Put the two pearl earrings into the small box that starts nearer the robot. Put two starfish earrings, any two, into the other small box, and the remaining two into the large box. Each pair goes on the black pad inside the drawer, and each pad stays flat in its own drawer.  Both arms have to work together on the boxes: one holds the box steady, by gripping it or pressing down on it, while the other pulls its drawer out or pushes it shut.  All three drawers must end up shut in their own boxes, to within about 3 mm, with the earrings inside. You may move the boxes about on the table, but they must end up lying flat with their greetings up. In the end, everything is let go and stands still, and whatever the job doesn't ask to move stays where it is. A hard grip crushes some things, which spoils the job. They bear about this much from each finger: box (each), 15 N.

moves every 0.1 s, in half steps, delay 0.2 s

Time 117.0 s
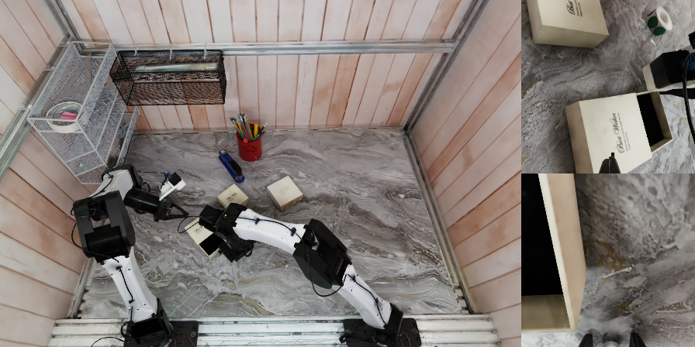C556 R483743334502600501575498566024 L440726360582556494535440428000

R501502497499500498495
R502502499499500498495
R502502499500500500495
R502502499500500500495
R502502499500500500495
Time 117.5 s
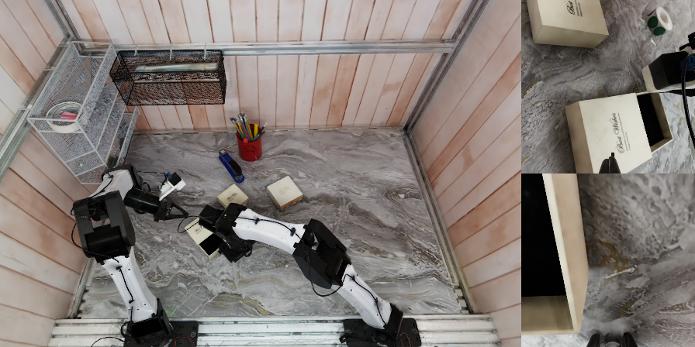C556 R483743334502600500575498566015 L440726360582556494535440428000

R503502501500500500495
R503502501500500500495
R502502499500500500495
R502472499500500500508
R502440499
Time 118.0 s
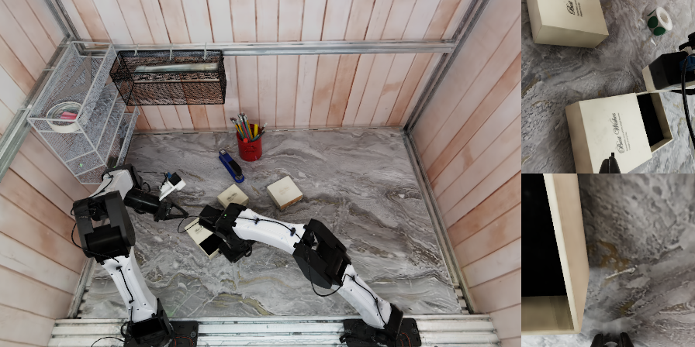C556 R483743334502600500575498566012 L440726360582556494535440428000

R496412501
R486392505
R464404508512500511500
R453432506520500515500
R439458503526500516500
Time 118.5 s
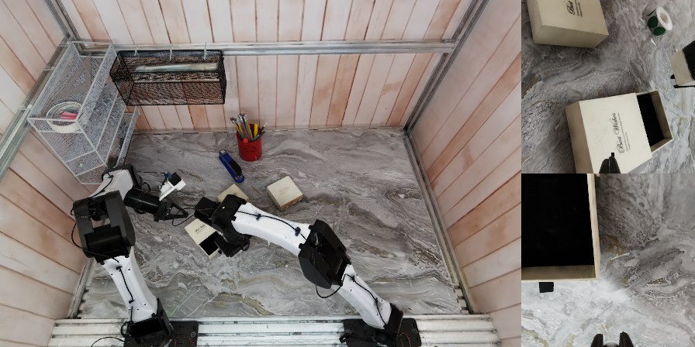C556 R480731335499600502575500566012 L440726360582556494535440428000

R420462507530502523500
R423460515529502524500
R424472523528504527500
R432482528526506523500
R433488527523506523500
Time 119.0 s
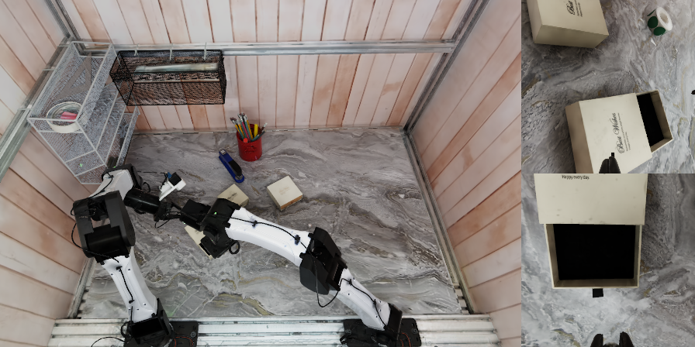C556 R470725334490599514574497567012 L440726360582556494535440428000

R446490520518504519500
R455494516513504515500
R461494515511504512500
R466500514508504512500
R468502510507502510500
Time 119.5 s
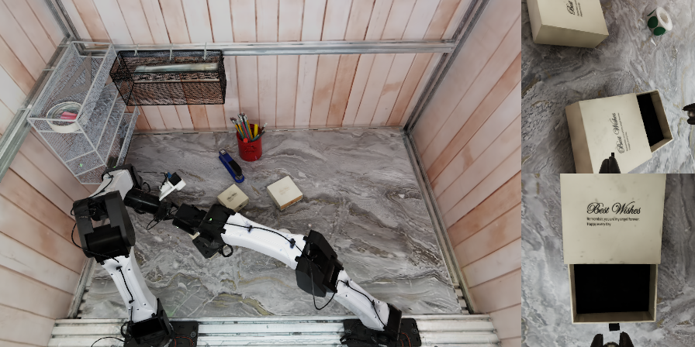C556 R463726337485596522575496566012 L440726360582556494535440428000

R470498509507502510500
R471498508507502510500
R470498509507502510500
R470494509507502510500
R474490508507502510500
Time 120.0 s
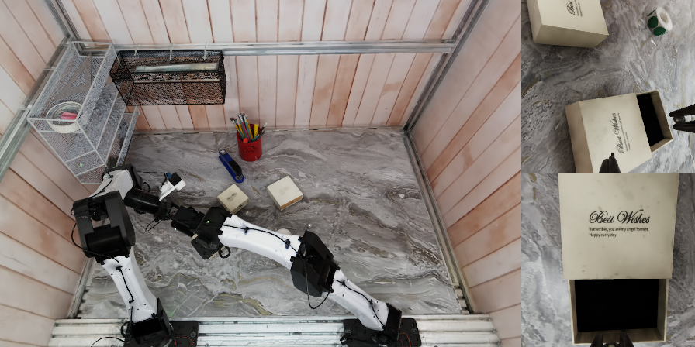C556 R461730337485596523575496566012 L440726360582556494535440428000

R476484507507502510500
R477480506508502512500
R477480506507502510500
R480480506505502511500
R482480505506502508500
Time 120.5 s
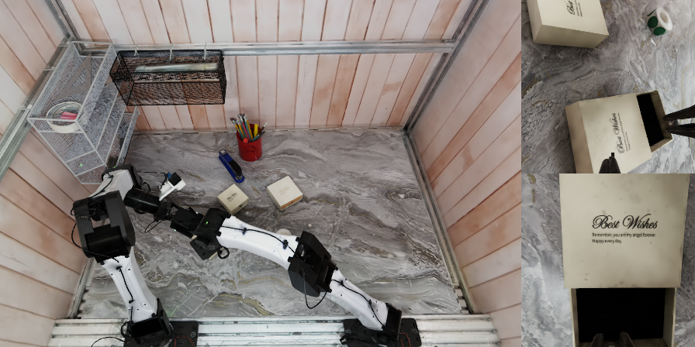C556 R460732338484596523575496566012 L440726360582556494535440428000

R485480506506502508500
R486482505505502507500
R491488504502502506500
R495490503
R499494503
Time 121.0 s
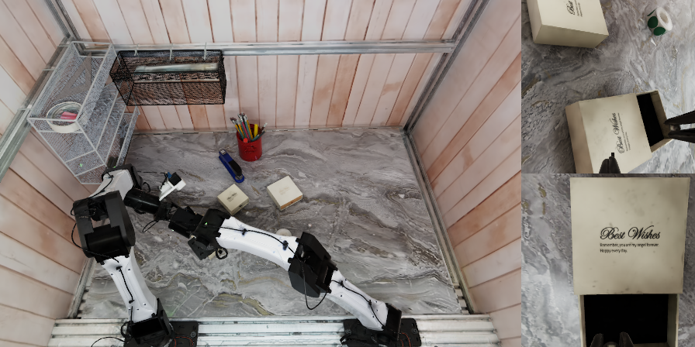C556 R458730338482595526575497566012 L440726360582556494535440428000

R501496502
R503496501
R503496501
R503496501
R503496501
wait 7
R501496497
R499496498
R499496498
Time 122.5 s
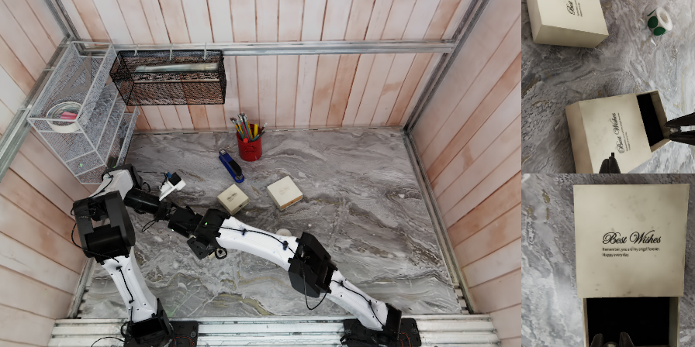C556 R458730338481595526576497565012 L440726360582556494535440428000

R498496501
R498496501
R498514504
R496532508500498500500
R496540508
R495540506
R496536508
R497534507
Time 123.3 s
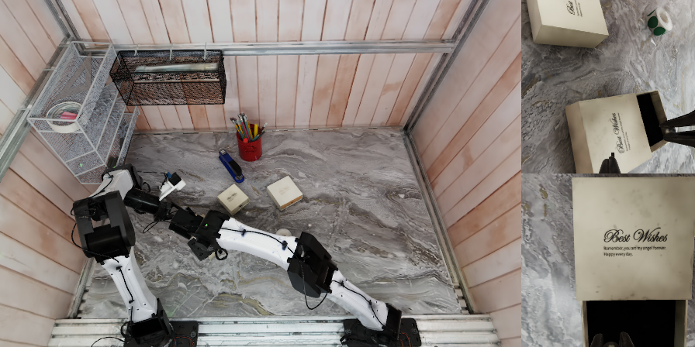C556 R458733338481595525576498565012 L440726360582556494535440428000

R497526507502498499514
R497520507502498499508
R497514507
R499514506
R502516506
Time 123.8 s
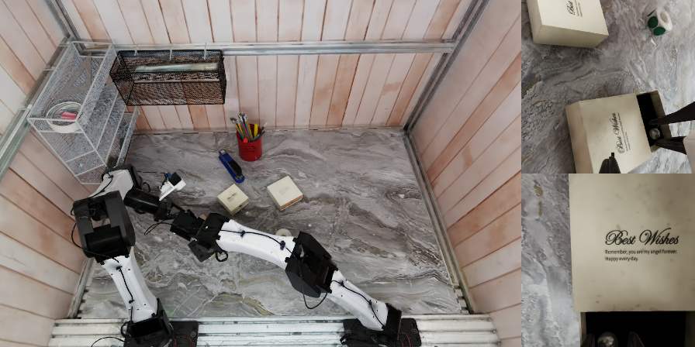C556 R457736338480595525576498565022 L440726360582556494535440428000

R502516506
R503516505
R506488501
R506460498
R507432495
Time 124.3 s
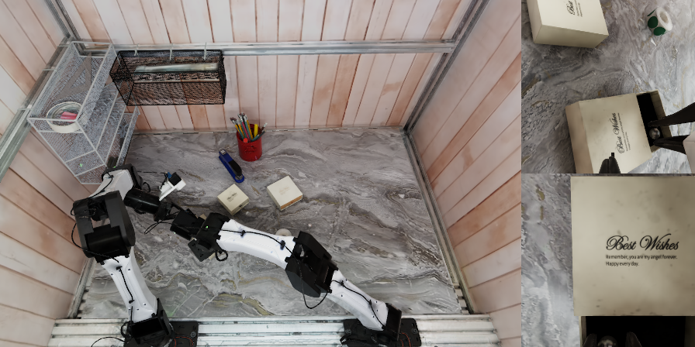C556 R457736339479594526575498566021 L440726360582556494535440428000

R507414495
R530424494497504495511
R551444494494506487511
R582478499486516483506
R596476509486524487500
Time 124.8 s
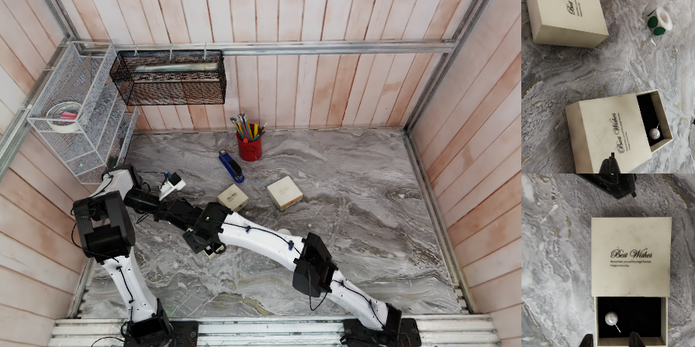C556 R456721339476593527575500566028 L440726360582556494535440428000

R598476512485528493500
R592476514486530497500
R584482512487530499500
R580492510487530499500
R581496512487530499500
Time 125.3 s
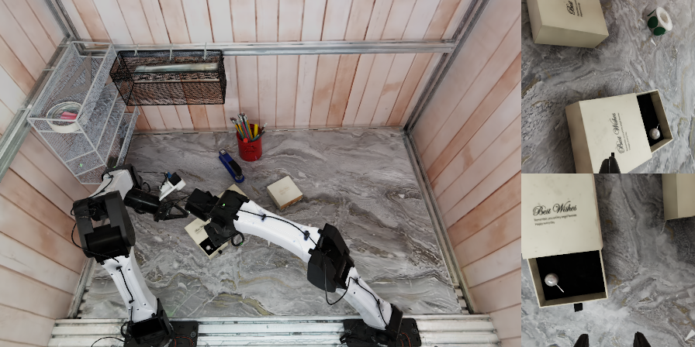C556 R475719342488597522583498555031 L440726360582556494535440428000

R581494515488530501500
R581492515488530501500
R581490515488530501500
R582492514487530502500
R581494512487528499500
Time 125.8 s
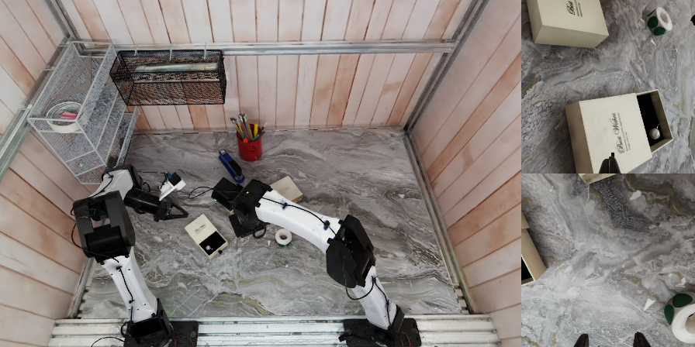C556 R493720346495599515592498539031 L440726360582556494535440428000

R583496511486528497500
R583496511486528497500
R587498506485528496500
R591500505483530497500
R590502503482530495500
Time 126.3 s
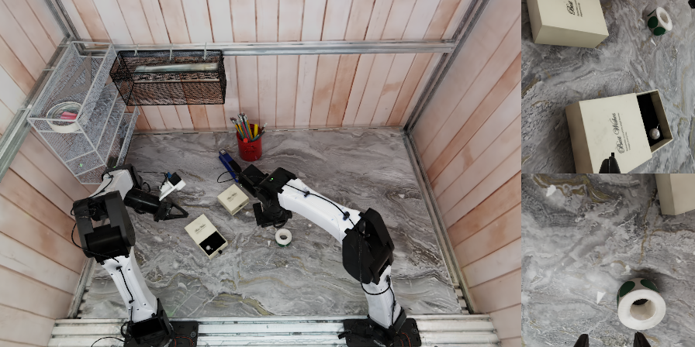C556 R509721351499600509598499521031 L440726360582556494535440428000

R588506500482528495500
R579520499487520495500
R573534496489512495500
R546524493494504499500
R532526500
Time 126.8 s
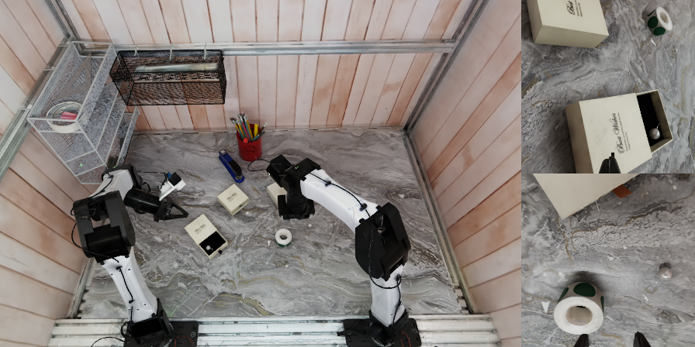C556 R527724355503600501600497503031 L440726360582556494535440428000

R522524504
R522528504
R517518503
R512514504
R509510503
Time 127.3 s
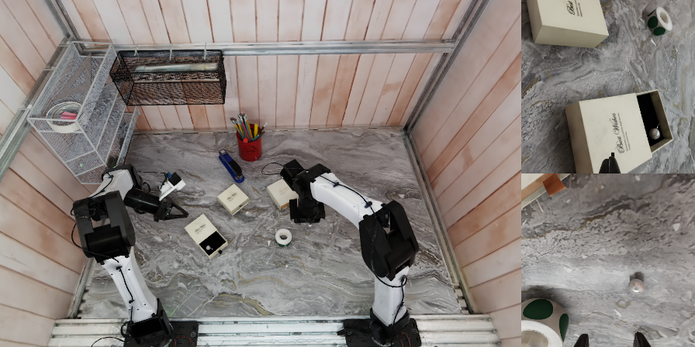C556 R535731355503600499600497502031 L440726360582556494535440428000

R512512499
R513510498
R511508498
R511508498
R511508498
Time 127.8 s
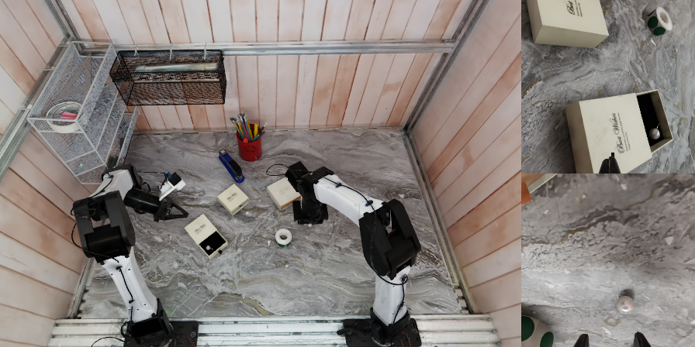C556 R537735356503600500600497502031 L440726360582556494535440428000

R509506496
R507502495
R503498493
R502496492
R502496492
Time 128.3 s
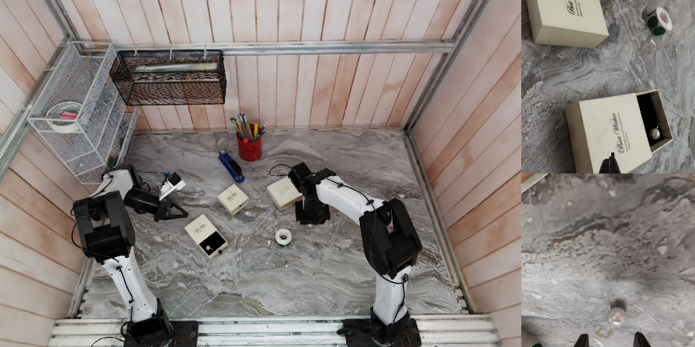C556 R539737357502600501600498502031 L440726360582556494535440428000

R502496492
R502496492
R503496491
R503496491
R504496492
R502498496
hold
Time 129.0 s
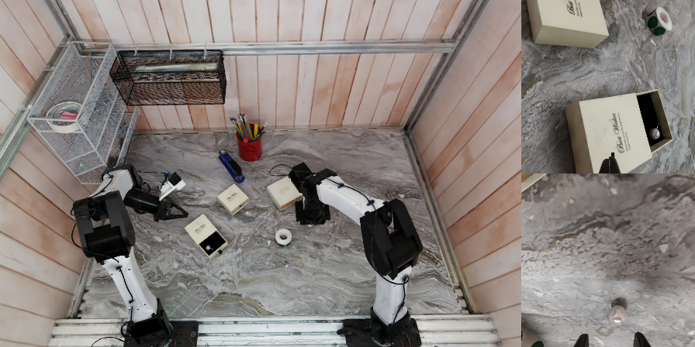C556 R539737357502600500600498503031 L440726360582556494535440428000

hold
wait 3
R502514506
R505526511
R504534512
R504540509
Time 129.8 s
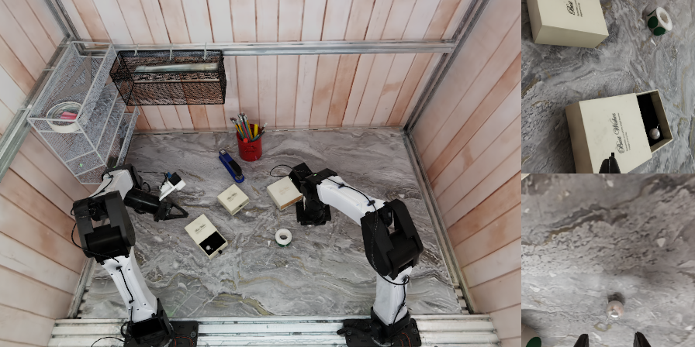C556 R539737356502600500600498502031 L440726360582556494535440428000

R501542504
R501542502
R500538500
R500536500
R500532500496500498495
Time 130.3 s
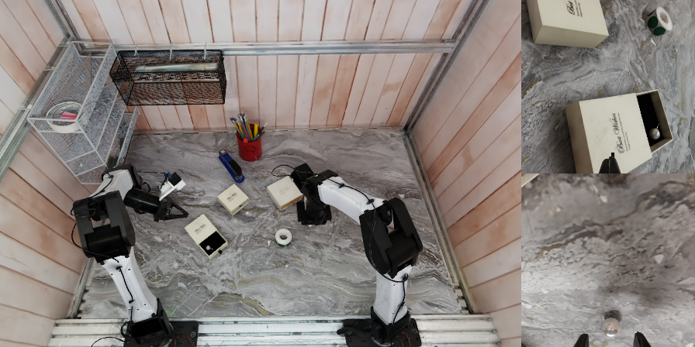C556 R540739358501600501600499502031 L440726360582556494535440428000

R500528500496500498495
R501526497496500498495
R499524498496500498495
R501524497496500498495
R501524497496500498495
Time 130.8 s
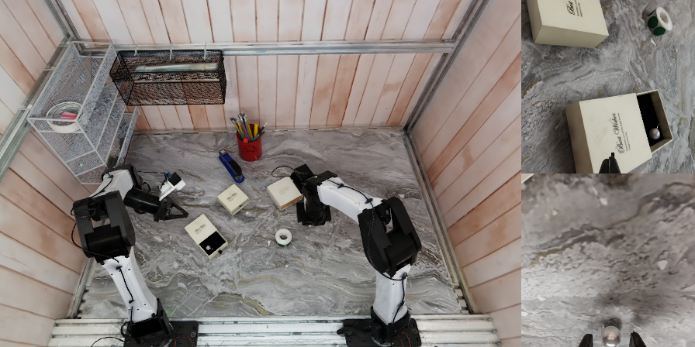C556 R540741358501600501600499502025 L440726360582556494535440428000

R501520497496500498495
R501512497497500499495
R500504500500500500495
R500502500500500500495
R502502499500500500495
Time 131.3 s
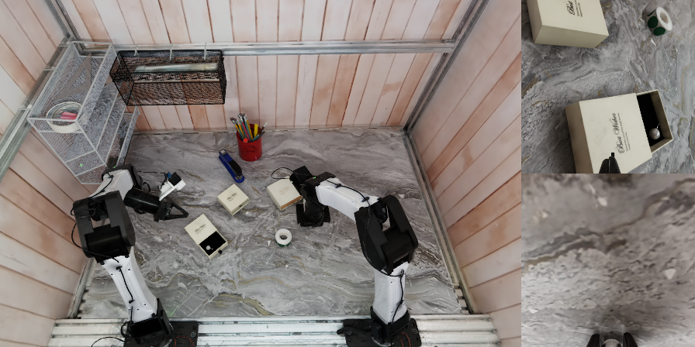C556 R540743358502600499600498502016 L440726360582556494535440428000

R502502499499500498495
R502502499499500498495
R502502499499500498495
R502470499499500498508
R503438501
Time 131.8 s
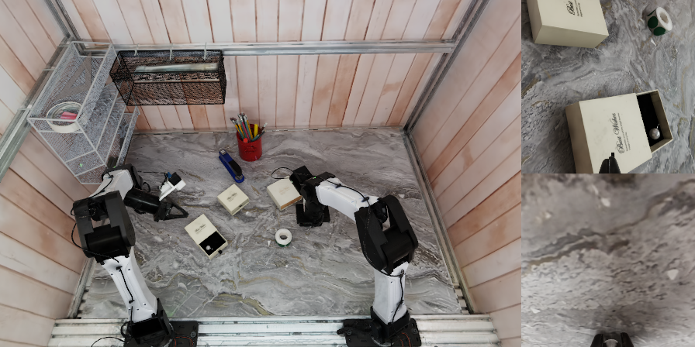C556 R540743358501600499600499502012 L440726360582556494535440428000

R493410497502500499500
R481388501506498501500
R455402492509488503500
R433418483513480505500
R421438477516476506500
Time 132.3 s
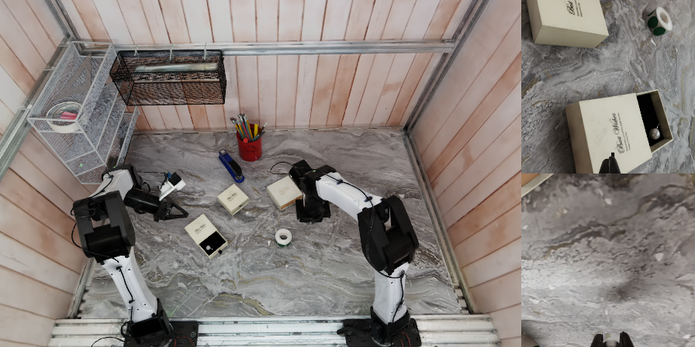C556 R539736358502600498600498503012 L440726360582556494535440428000

R416450478516474506500
R414450489520476508500
R409448495522476511500
R406452497522474511500
R403456497522474511500
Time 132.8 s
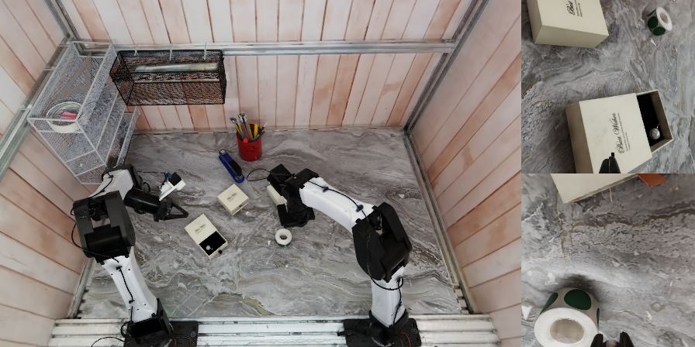C556 R524730353501600503598498520012 L440726360582556494535440428000

R401460498522474511500
R401468498521474510500
R400474496520474508500
R401474498520472508500
R400470496520472511500
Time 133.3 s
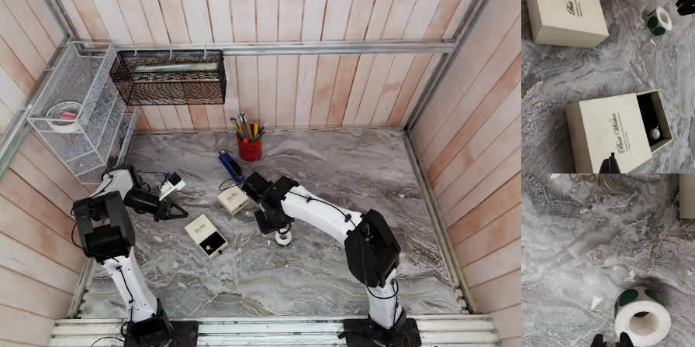C556 R506726349495599512593500537012 L440726360582556494535440428000

R400468496520472511500
R399468495520472511500
R396472494521472512500
R397478491520472511500
R402480492520472511500
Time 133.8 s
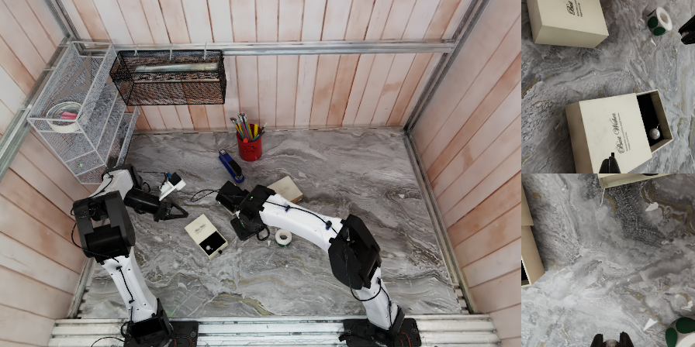C556 R488724346488598519584500554012 L440726360582556494535440428000

R409488495517480510500
R423496497513488508500
R434498499510496508500
R453492503507500507500
R462490502506500505500
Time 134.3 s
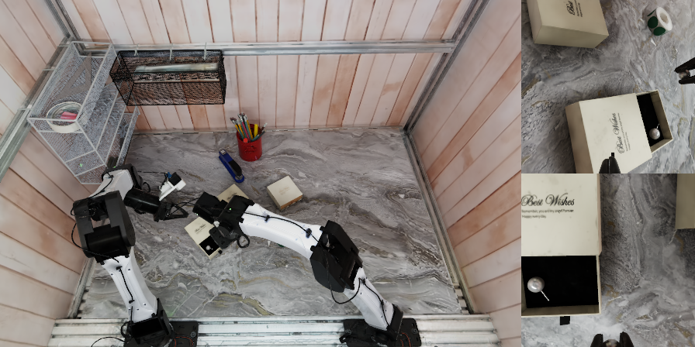C556 R473726343483596523576498565012 L440726360582556494535440428000

R465488502505502507500
R466490499505502507500
R469496494503502505500
R472496495503502505500
R471492496503502505500
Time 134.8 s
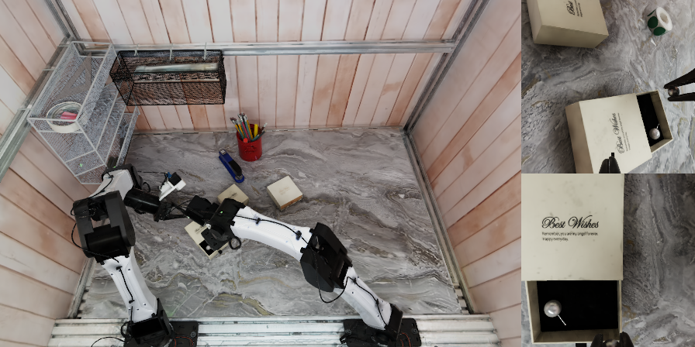C556 R468729343482595524575497566012 L440726360582556494535440428000

R470490499505502507500
R472488498505502507500
R479486498503502505500
R480482499505502507500
R484480501505502507500
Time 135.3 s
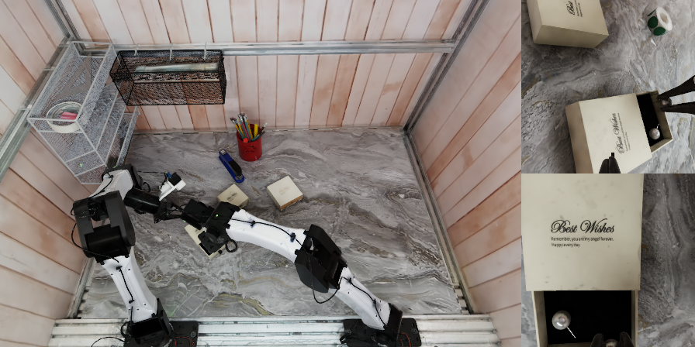C556 R465732342483596524575497566012 L440726360582556494535440428000

R486480500503502505500
R486480500505502507500
R486480500505502507500
R487484499503502505500
R488484501
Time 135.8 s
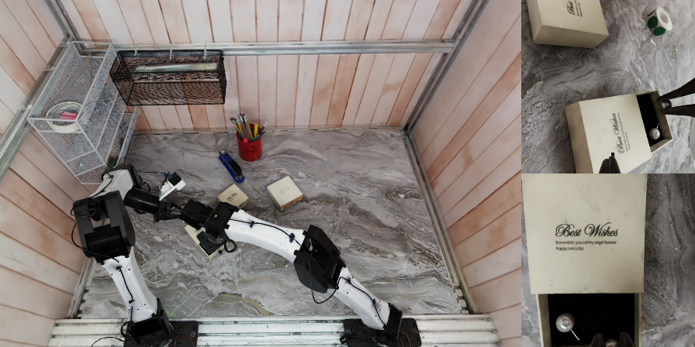C556 R464731342482595524575497566012 L440726360582556494535440428000

R491486504
R498496504
hold
hold
hold
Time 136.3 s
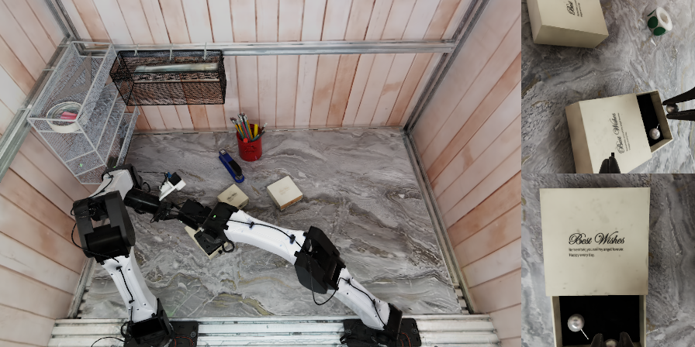C556 R462729342480595526576498565012 L440726360582556494535440428000

R499520503
R497538507500498500500
R497546507
R501550504
R499542503
R499534503
R499526503499496498514
R501520502499496498508
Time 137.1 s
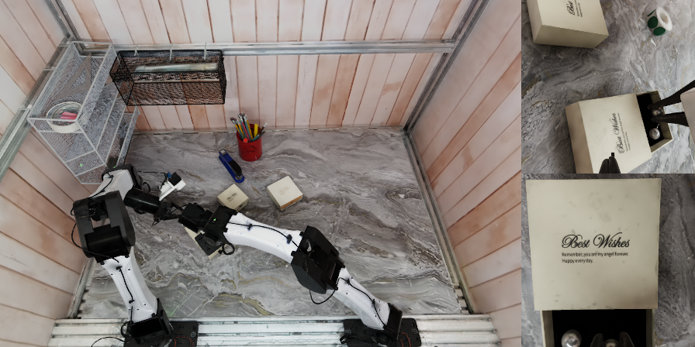C556 R462734343480594526576498565012 L440726360582556494535440428000

R501516502
R501514502
R503514501
R503514501
R504512499
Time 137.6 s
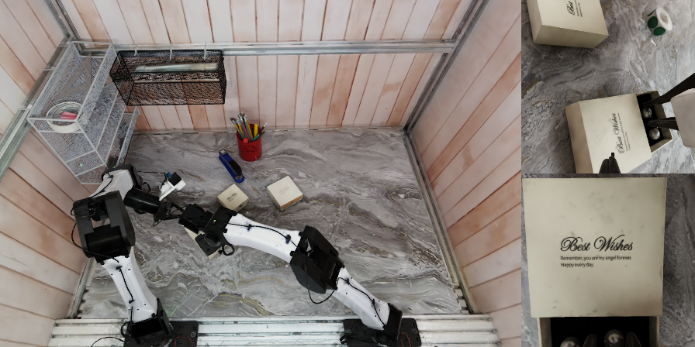C556 R461736343479594526575498566021 L440726360582556494535440428000

R507482495
R510450493
R513428484502500503505 L513504486
R513412476508500509505 L523510474
R525428459521502520500 L533512463
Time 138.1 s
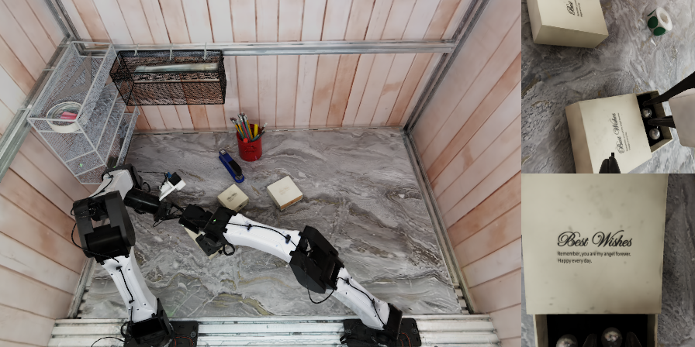C556 R462735343481595526575497566021 L440726360582556494535440428000

R525434449533502533500 L537512465
R513444445542502544500 L530520480507498500500
R486444459550504555500 L519530489507498500500
R468460488541506552500 L508538502506498501500
R463470506530508543500 L503536505
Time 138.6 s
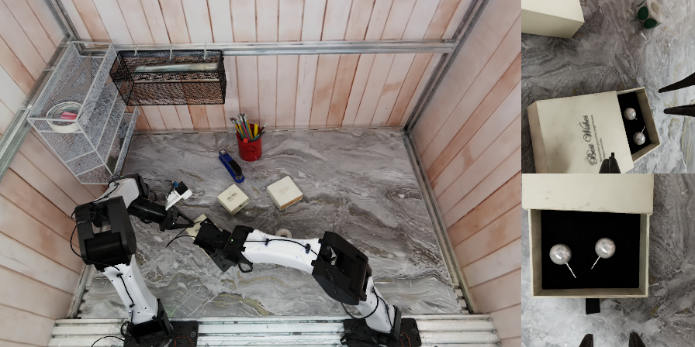C556 R473735331477591534573493568025 L445728352582556492535438429000

R459470518521510537500 L502534506
R466472518515508529500 L498536501501500504500
R476480514512508521500 L496538498499502506500
R482484513509506516500 L492538496496502508500
R487492509506506513500 L492542491495504511500
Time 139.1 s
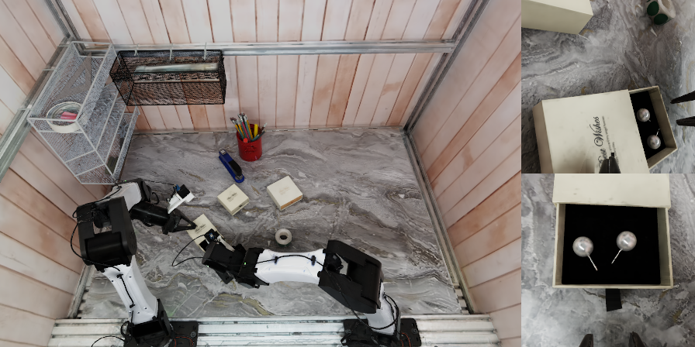C556 R471737329464581546574495567025 L446732353582557495536442427000

R490500507504504509500 L489542488494506512500
R493504505503504508500 L488544486492506513500
R493508505502504506500 L486544487493506515500
R492502503502504506500 L488542489494506512500
R492496503502504506500 L489542488494506512500
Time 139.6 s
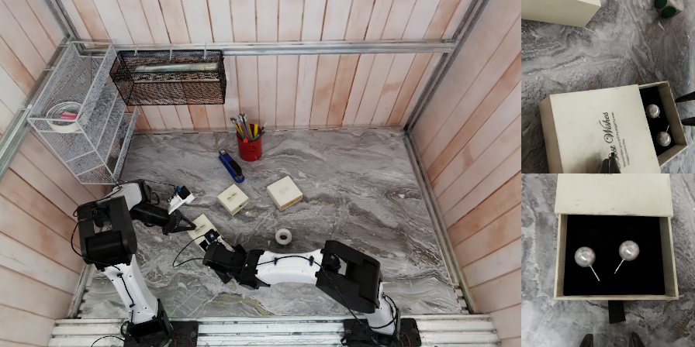C556 R470739330461579547575497567025 L445734353580559494537443427000

R494490502502504506500 L489542488494506512500
R494488502502504506500 L488540489494506512500
R494490502502504506500 L489540488494506512500
R497490502502504503500 L488540489494506512500
R499492503 L490538490494504512500
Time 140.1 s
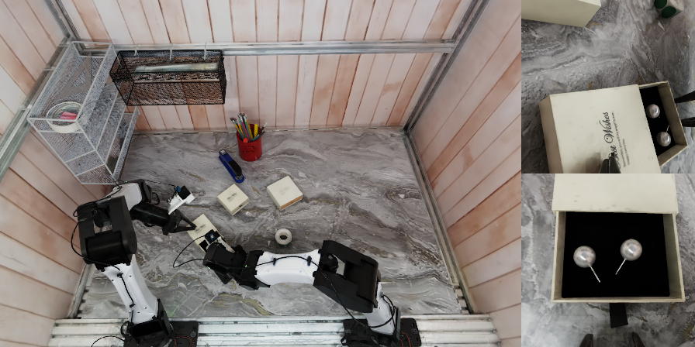C556 R469740330461579548575497566025 L445734353580559494537443427000

R499492503 L490538490494504512500
R498494501 L490538490494504512500
R497494499 L490538490494504512500
R497494499 L490538490494506512500
R497494499 L490538490494506512500
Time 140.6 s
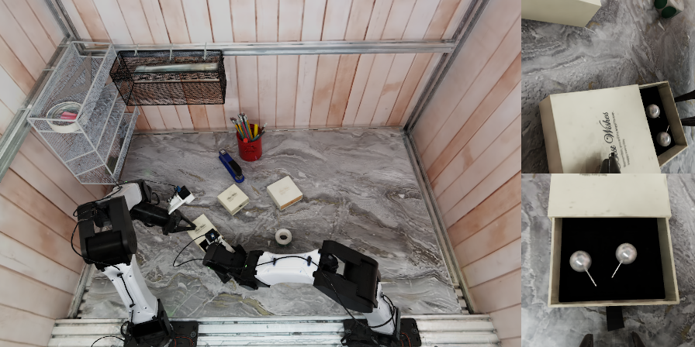C556 R469739331461578549576497565025 L445734353580559494537443427000

R498494497 L490538490494506512500
R498494497 L490538490494504512500
R497494499 L490538490494504512500
R497494499 L490538490494506512500
R498494501 L490538490495506511500
R498496501 L490538490494506512500
R498496501 L490538490494506512500
R498496501 L490538490494506512500
R498496501 L490538490494506512500
R498496501 L490538490494506512500
R498496501 L490538490494506512500
L490538490494506512500
L490538490494506512500
L490538490494506512500
L490538490494506512500
R496502505 L484548487494508516500
R490504510 L477558484493510522500
R486508515 L478558486493508522500
R484518516 L478558486493508522500
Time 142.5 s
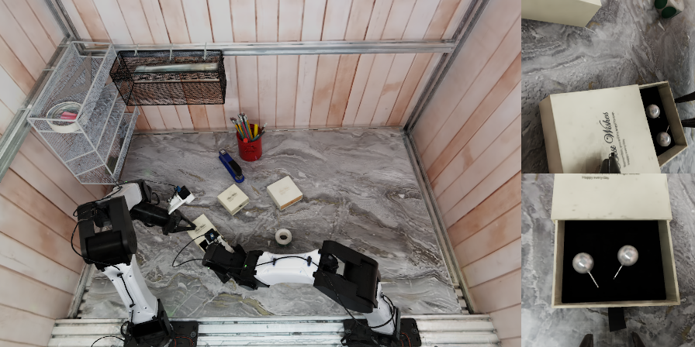C556 R469739331461578549576497565025 L445734353580559494537443427000

R483528524 L478558486493508522500
R478536532497500495500 L478558486493508522500
R476536539495500493500 L478558486493508522500
R474530540497498495500 L478558486493508522500
R471528539497498495500 L478558486493510522500
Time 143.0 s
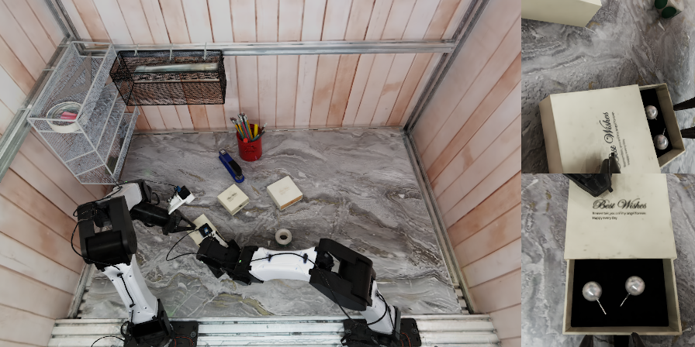C556 R464736334459576550576498565025 L445734353580559494537443427000

R471528539 L478558486493510522500
R474528533 L478558486493510522500
R482530527 L478558486493510522500
R486532522497498495500 L478558486493510522500
R486532522 L478558486493510522500
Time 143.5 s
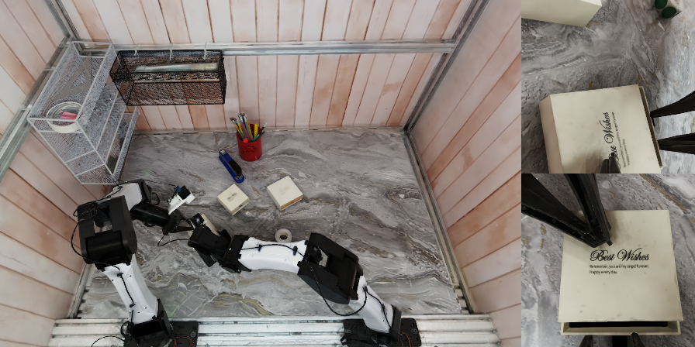C556 R457736342459576550576498565025 L445734353580559494537442427000

R489532515 L478558486493510522500
R490530517 L478558486493510522500
R491524516 L478558486493510522500
R493520515 L478558486493508522500
R493520515 L478558486493508522500
